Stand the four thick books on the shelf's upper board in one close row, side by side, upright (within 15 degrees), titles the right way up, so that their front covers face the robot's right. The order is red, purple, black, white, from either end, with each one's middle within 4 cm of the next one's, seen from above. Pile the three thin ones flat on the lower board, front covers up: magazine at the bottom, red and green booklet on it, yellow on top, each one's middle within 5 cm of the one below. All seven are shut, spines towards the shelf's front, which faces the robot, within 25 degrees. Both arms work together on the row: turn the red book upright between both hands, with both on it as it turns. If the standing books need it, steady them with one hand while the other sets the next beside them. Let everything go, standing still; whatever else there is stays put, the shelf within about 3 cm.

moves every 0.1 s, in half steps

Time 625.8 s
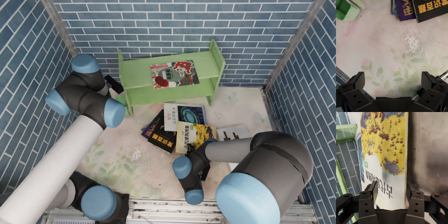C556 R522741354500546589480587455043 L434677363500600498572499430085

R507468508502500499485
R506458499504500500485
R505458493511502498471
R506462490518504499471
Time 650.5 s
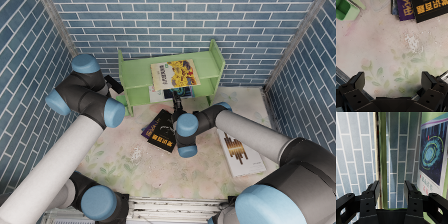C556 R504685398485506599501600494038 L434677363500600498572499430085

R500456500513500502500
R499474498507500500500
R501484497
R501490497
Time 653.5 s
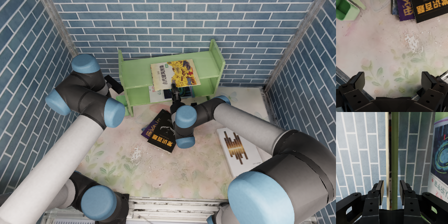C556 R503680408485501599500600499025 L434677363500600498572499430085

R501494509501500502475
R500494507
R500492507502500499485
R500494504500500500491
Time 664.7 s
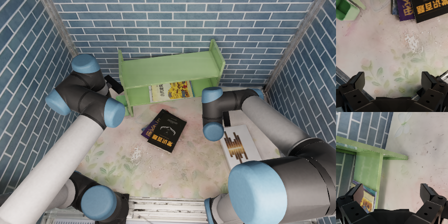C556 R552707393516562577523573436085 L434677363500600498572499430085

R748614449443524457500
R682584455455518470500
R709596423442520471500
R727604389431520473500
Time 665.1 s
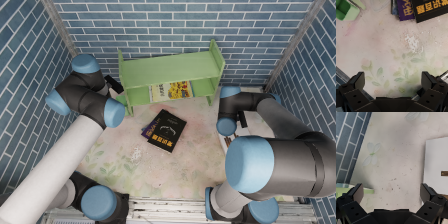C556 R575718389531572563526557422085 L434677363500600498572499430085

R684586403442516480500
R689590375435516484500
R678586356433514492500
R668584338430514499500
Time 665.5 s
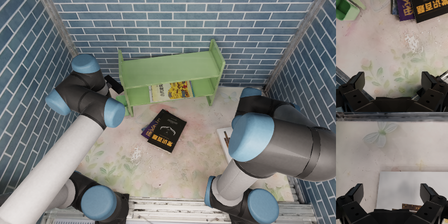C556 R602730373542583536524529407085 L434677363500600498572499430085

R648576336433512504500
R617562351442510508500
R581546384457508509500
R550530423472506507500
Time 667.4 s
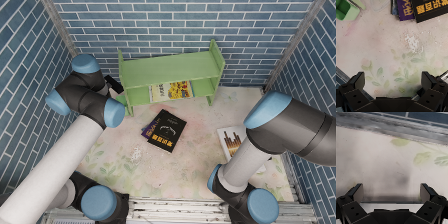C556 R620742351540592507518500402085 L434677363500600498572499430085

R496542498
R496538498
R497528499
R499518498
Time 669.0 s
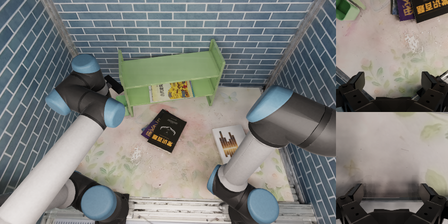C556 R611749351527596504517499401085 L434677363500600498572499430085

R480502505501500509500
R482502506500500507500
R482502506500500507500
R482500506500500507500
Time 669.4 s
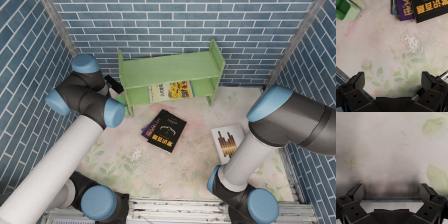C556 R609749351524597503517499401085 L434677363500600498572499430085

R484500505500500507500
R484500505501500506500
R487500505
R487500505500498504500
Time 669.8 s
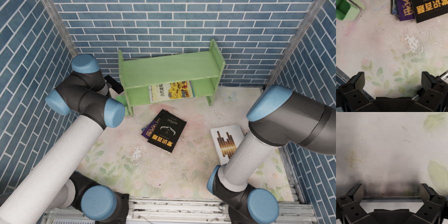C556 R608749352522598503517500401085 L434677363500600498572499430085

R487500505
R487502505500498504500
R487502505500500504500
R489502504501500506500
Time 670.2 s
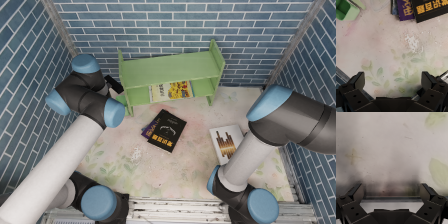C556 R607749352521598503517499401085 L434677363500600498572499430085

R489500504501500506500
R489500504501500506500
R489500504
R489500504
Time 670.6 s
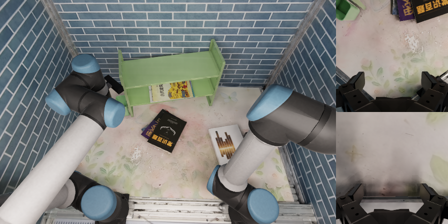C556 R606749352519598503517500401085 L434677363500600498572499430085

R491500505
R493500504
R495500503
R495500503
R496500505
R496500505
R496500505
R498500504
R498500504 L505502504
R498500504 L518510515502502499500
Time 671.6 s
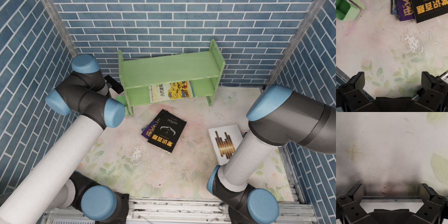C556 R605749352518598503517500401085 L434677363500600498572499430085

R498500504 L540520530503506498500
R498500504 L569536548507510496500
R498500504 L602552564509514495500
R498500504 L634568575512518493500
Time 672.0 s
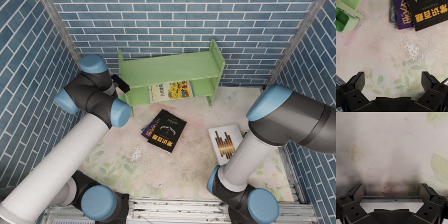C556 R605749352518598503517500401085 L441681369501600500569500428085

R498500504 L664584581513520490500
R498500504 L691598579515524489500
R498500504 L717612571515526487500
R498500504 L737622555516530484500
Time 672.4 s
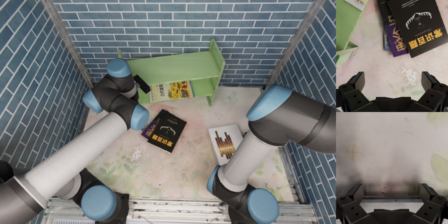C556 R605749352518598503517500401085 L459690378505600505563501422085

R498500504 L687598535511522487500
R498500504 L696604516513524486500
R498500504 L706610496512526484500
R498500504 L726624476512528481500
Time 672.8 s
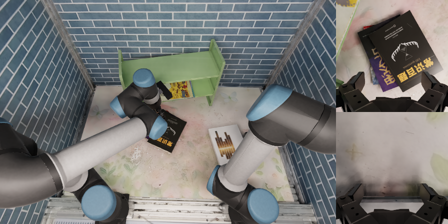C556 R605749352518598503517500401085 L487704382513599511553502416085

R498500504 L681600474510524485500
R498500504 L686606455509524483500
R498500504 L685610437508526482500
R498500504 L694618416507528480500
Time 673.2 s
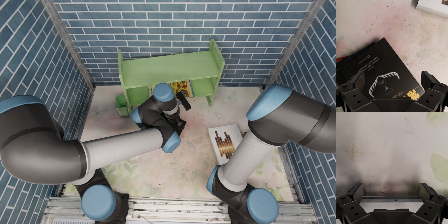C556 R605749352518598503517500401085 L511717378521597514544503410085

R498500504 L693622398506530478500
R498500504 L681618381506530478500
R498500504 L663612374504528479500
R498500504 L639600373502526480500
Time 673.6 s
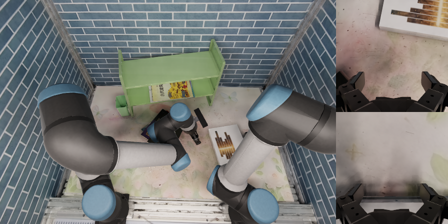C556 R605749352518598503517500401085 L533731365532594513533502406085

R498500504 L615588380502524483500
R498500504 L592574391501520486500
R498500504 L570560409500516488500
R498500504 L548544431499512491500
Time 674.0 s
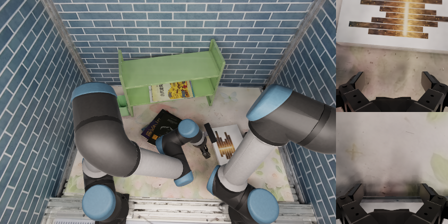C556 R605749352518598503517500401085 L546740352539592510525501403085

R498500504 L530528455500508493500
R497500502 L514518473501504497500
L508510486
L502506492
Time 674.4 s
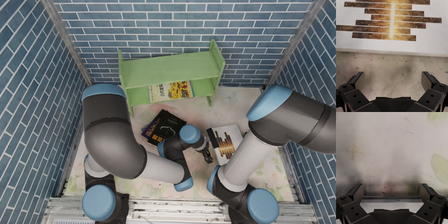C556 R605749352518598503517500401085 L548742348541591510523500403085

L500504496
L499504498
hold
hold
hold
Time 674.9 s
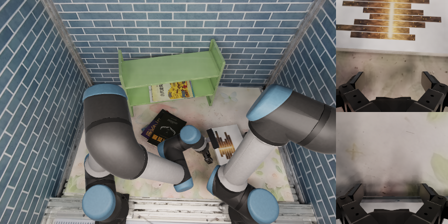C556 R605749352518598503517500401085 L548743348541591510523500403085

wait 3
L507504500
L513510499
L518516499
L522518499
L525518499
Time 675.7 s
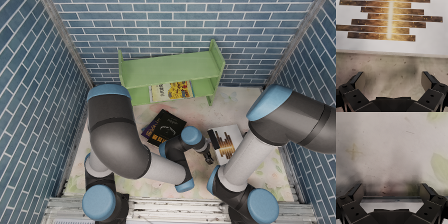C556 R605749352518598503517500401085 L550745348540591510523500403085

L523516500
L522514501499502498500
L521512500
L519512501
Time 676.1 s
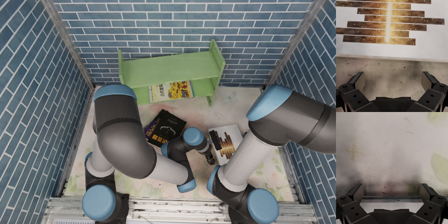C556 R605749352518598503517500401085 L552747348540591510522500403085

L518510499
L518510499
L516508500
L513506499
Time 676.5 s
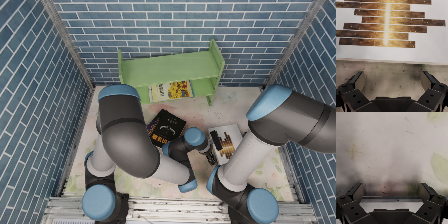C556 R605749352518598503517500401085 L554749348541591509522500402085

L509502499
L509500499
L512498500
L512498500
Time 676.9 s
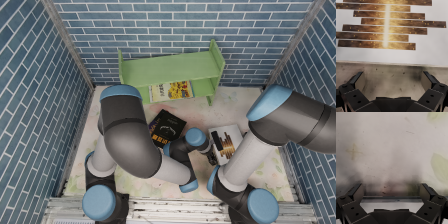C556 R605749352518598503517500401085 L555749348541591509522500402085

L512498500
L512500500
L510500501
L510500501
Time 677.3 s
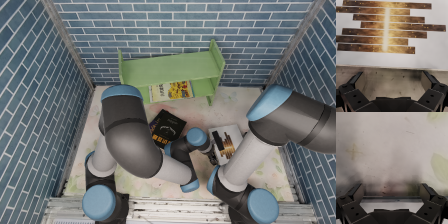C556 R605749352518598503517500401085 L556749348541591509522500402085

L510500501
L507500500
L509498499
L510498501
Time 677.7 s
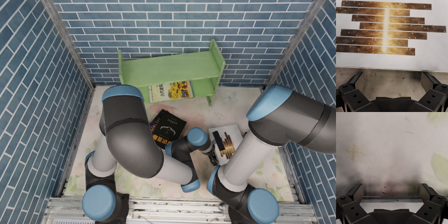C556 R605749352518598503517500401085 L556749348541591509522500402085

L511496503
L513496502
L514494504
L514494504
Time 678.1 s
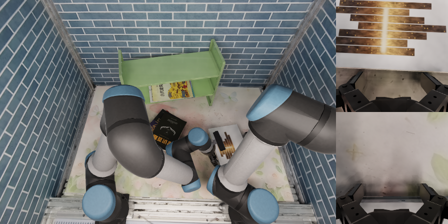C556 R605749352518598503517500401085 L557750348540591509522500402085

L514492504
L514492504
R496500500 L512492505
R496500500 L511490503
R496500500 L511490503
R496500500 L511490503
R495500499 L511490503
R495500499 L511490503
R495500499 L511490503
R495500499 L514490504
R495500499 L514490504
R495500499 L514490504
R495500499 L514484504500500500500
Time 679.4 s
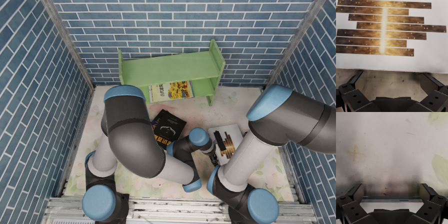C556 R605749352518598504517501401085 L557750348540591509522500402085

R495500499 L511480503501500502500
R495500499 L511474503496500505500
R495500499 L511468503491500505500
R495500499 L512462500481500507500
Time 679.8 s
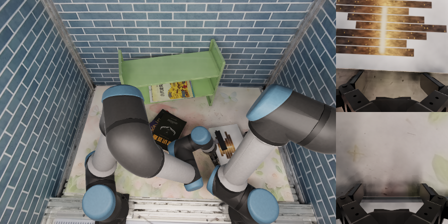C556 R605749353518598504517501401085 L557749348537593507522499402085

R495500499 L512456500469500506500
R495500499 L513454499462500506500
R494500497 L513452499456500504500
R494500497 L516452500454502504500
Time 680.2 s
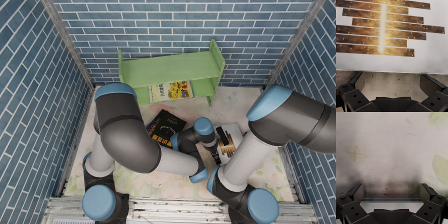C556 R605749353518598504517501401085 L558747347532594493522485404085

R494500497 L517452502451504503500
R494500497 L520454502455510503500
R494500497 L521458504461514504500
R493500495 L515464505472518491500
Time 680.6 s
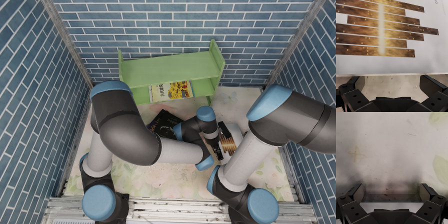C556 R606749353519598504517501401085 L559743346529592475520469407085

R493500495 L510470506482520476500
R493500495 L506472506490520462500
R493500495 L503474505494522450500
R491500496 L502472503496522445500
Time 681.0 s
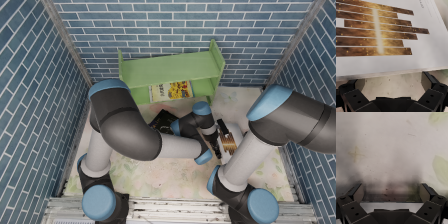C556 R606749353519598504517501401085 L559740346537586465507460409085

R491500496 L499472503498522441500
R491500496 L501474502499518438500
R491500496 L501474502500514436500
R491500496 L503476501501506437500
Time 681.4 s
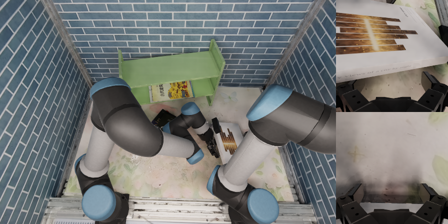C556 R606749353519598504517501401085 L560737346554574460490459409085

R492500498 L503476501501500437500
R492500498 L505472501493490451500
R492500498 L507470500483480463500
R494500497 L512464500473474481500
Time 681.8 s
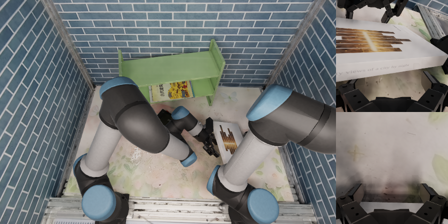C556 R605749353518598504517501401085 L561735346570560461484460410085

R495500499 L515462503465468495500
R496500498 L518458503460466507500
L519458505455464514500
L521458509453464518500
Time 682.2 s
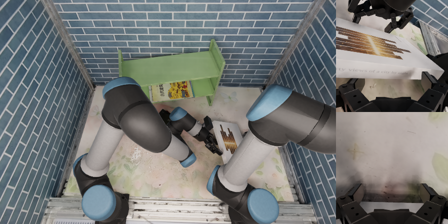C556 R605749352518598503517500401085 L562731347575554462497445416085

L524456509451464519500
L523462512452462516500
L522468515452460516500
L520474519453460515491
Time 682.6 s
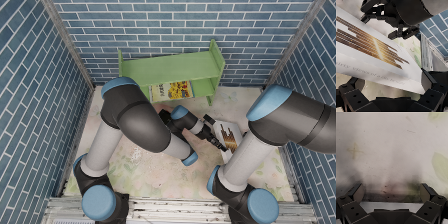C556 R605749352518598503517500401085 L565727348576553463515430430085

L517478522455458514491
L513484518467468510491
L509490520469470511490
L507494519471472510485
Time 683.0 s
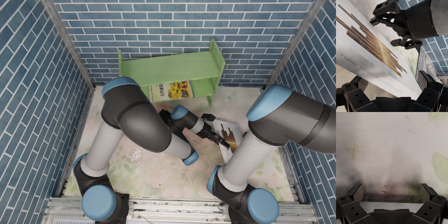C556 R604749352517598503517500401085 L566726350579551466528421446076

L504496519473474509489
L502498520472472507478
L500500521472472507478
L500500521472474507483
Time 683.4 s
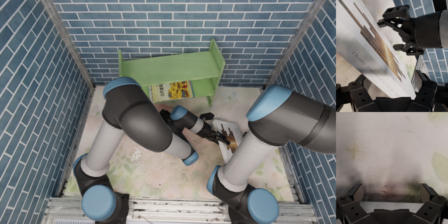C556 R604749352517598503517500401085 L567726352580551469537416459062

L501500518476478507488
L500502516478478506485
L499502514478480506490
L499502514477478504491
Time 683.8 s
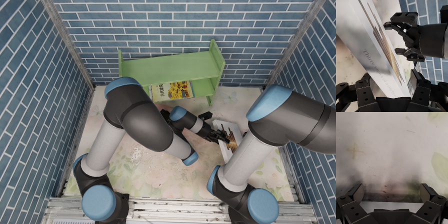C556 R605749352518598503517500401085 L567726353582550471542414470054

L499502514477480504491
L498500513483484503495
L499502510483484503492
L499500510481484504493
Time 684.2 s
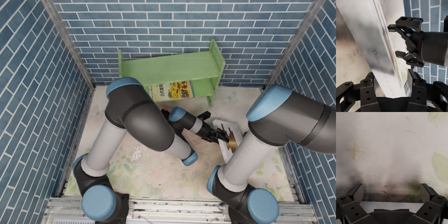C556 R605749352518598504517500401085 L567726355583549473545413482044

L500502512480482505492
L500502512477480504490
L499502510483484503500
L499500510479482503494
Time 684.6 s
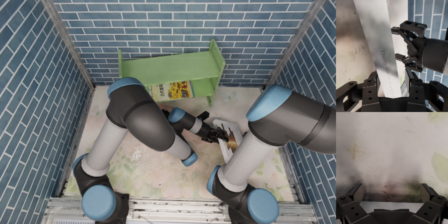C556 R605749352518598504517500401085 L567727355584548475548413493036

L496500509476482502494
L496500509472482504495
L495502507479486503465
L494504506485490502467
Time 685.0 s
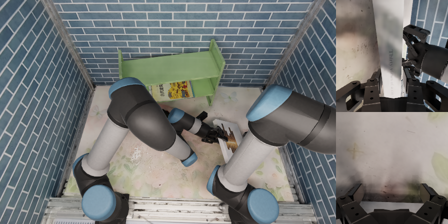C556 R605749352518598504517500401085 L567727356585547476549413504031

L493504504491494501469
L495502503496498500469
L495500503497498499476
L497498502500500500476
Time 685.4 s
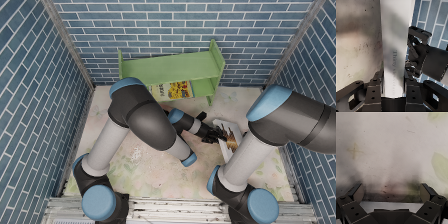C556 R605749352518598504517500401085 L566728356585547476550414508024

L497498502500500500476
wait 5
L477478504
L457458509
L422432513503498498490
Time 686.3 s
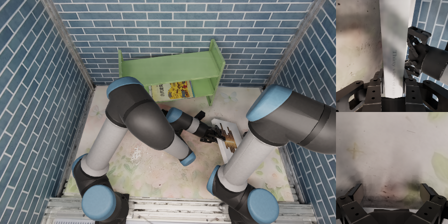C556 R605749352518598503517500401085 L564727357585547476550414508024

L394410517504498495490
L372398519513492490490
L356392519520490486490
L387416512519490489490
